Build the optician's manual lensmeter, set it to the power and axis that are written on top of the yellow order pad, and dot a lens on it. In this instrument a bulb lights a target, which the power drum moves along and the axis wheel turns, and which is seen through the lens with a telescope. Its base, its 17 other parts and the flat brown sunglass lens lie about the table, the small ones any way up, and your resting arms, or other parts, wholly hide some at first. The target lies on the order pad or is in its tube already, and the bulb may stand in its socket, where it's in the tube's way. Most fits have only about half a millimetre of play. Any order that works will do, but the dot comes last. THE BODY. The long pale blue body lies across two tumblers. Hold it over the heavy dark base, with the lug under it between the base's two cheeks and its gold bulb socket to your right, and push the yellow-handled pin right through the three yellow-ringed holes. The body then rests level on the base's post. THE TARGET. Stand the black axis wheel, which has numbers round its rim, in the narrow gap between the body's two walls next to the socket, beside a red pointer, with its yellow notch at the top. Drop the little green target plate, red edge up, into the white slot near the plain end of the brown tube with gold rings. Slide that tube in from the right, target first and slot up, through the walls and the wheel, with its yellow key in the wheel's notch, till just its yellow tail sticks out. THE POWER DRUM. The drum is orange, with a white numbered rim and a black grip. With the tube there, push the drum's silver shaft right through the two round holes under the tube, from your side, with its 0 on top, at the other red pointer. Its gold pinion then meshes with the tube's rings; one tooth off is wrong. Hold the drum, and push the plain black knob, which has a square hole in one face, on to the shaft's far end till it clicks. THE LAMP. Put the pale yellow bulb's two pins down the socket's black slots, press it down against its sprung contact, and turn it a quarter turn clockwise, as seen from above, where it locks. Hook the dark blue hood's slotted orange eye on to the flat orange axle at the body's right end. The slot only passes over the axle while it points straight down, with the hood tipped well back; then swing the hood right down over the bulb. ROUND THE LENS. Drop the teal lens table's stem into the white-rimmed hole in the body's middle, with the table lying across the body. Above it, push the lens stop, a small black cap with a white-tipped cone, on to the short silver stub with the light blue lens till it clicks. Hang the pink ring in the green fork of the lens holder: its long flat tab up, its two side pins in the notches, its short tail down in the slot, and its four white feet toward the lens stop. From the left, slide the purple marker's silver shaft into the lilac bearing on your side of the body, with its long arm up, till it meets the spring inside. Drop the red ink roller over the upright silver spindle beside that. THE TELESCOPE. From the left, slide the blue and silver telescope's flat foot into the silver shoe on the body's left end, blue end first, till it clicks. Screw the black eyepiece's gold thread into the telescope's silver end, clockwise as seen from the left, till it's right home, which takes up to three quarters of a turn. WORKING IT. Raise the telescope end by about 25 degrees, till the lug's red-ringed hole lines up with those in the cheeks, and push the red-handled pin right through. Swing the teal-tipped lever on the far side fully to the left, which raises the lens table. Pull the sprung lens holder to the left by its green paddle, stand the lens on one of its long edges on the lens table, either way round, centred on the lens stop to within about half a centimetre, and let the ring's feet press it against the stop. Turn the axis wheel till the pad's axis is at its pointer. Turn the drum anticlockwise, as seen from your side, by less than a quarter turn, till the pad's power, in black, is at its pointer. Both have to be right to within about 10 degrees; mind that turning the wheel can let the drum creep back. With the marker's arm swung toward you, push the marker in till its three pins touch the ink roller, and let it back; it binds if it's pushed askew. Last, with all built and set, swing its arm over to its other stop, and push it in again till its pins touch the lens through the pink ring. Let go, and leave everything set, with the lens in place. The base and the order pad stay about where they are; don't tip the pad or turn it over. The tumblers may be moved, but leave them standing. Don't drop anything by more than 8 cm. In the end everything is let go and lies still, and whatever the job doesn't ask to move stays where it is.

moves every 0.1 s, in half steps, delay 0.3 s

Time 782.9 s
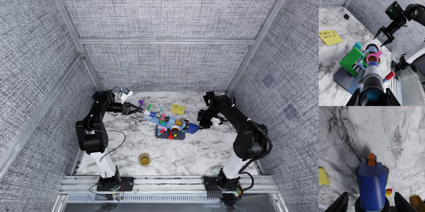C550 R566686365475597501491499400061 L473655372596527508524435427035

L499502506
hold
hold
hold
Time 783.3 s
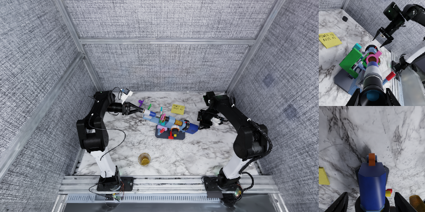C550 R566686365475597501491499400061 L473655373597524507521436426035

hold
L499500502497498501514
L500500500497498501514
L500500500497500501509
